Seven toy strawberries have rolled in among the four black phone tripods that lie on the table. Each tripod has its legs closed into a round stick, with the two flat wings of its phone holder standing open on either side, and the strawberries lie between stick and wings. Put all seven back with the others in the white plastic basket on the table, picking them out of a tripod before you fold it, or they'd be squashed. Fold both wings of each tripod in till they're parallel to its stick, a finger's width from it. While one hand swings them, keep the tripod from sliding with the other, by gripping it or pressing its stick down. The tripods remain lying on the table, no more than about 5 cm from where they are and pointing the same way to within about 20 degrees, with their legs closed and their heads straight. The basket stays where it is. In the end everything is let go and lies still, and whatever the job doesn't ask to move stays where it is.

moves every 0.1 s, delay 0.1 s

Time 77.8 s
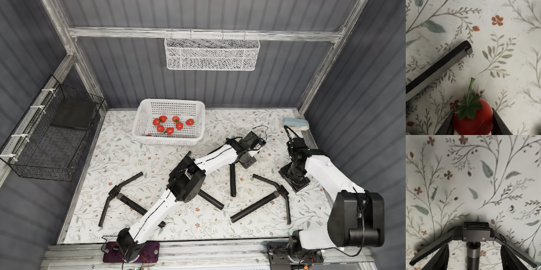C552 R596711340515599503548495412058 L559725381542584535554509416037

L482456487495493502495
L477432485494491500495
L468414494496488496495
L462402505498485492505
L451408516499482490500
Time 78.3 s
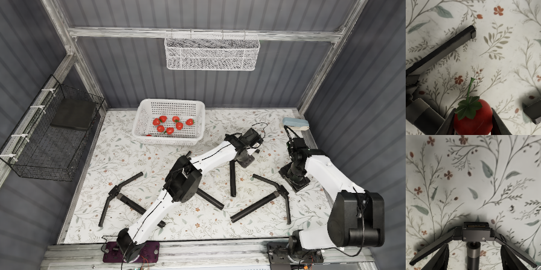C552 R596711340515599503548495412058 L553715377537587533560505420036

L439423525498480491500
L431443528495479492500
L432453526494480492500
L434458523494481492500
L436457521494482491500
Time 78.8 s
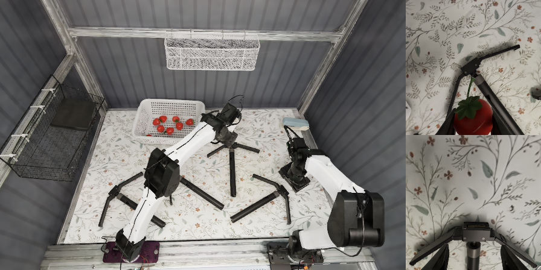C552 R596711340515599503548495412058 L530694391533585541579498439036

L435458522495481490500
L434460523495480489500
L434467526495479489500
L436472528496479490500
L443488527495479491500
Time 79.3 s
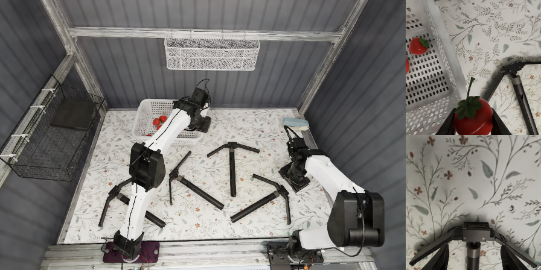C552 R596711340515599503548495412058 L502689404527587541593488465036

L448509526493481494500
L460530520490484496500
L468541516489487497500
L482540511491491498500
L491534509494495498500
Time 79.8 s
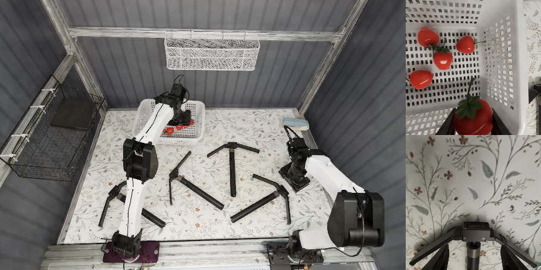C552 R596711340515599503548495412058 L482700416519591538598483491036

L500530508496498498500
L503529508497499498500
L504527507497499498500
L504524506497500498500
L504516505
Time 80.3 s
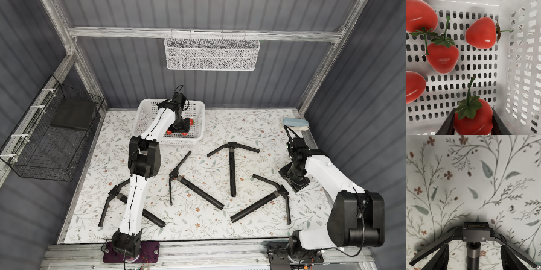C552 R596711340515599503548495412058 L481714416517594530599484494036

L504510506500500498500
L504503506
L504503505500500498500
L503500504
L503497503
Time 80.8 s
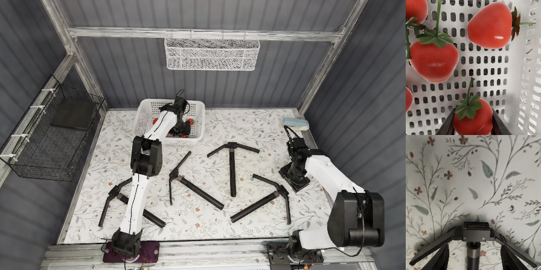C552 R596711340515599503548495412058 L482721417516594528599485494036

L503493501
L503491501
L503491501
L503491501
L503491502
L502492501
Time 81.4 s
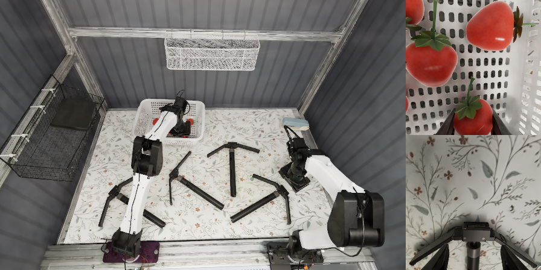C552 R596711340515599503548495412058 L482721418517594529598484494036

L501496500
L500500498
L499501498
hold
hold
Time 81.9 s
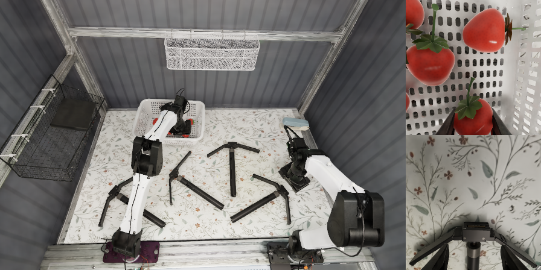C552 R596711340515599503548495412058 L483720418518594529598483494036

hold
R500500500500500500534 L499500500500500500523
R500499500501501500534 L499500500500500500523
R500499500501501500518 L498485498503501500514
L497471496505503499500
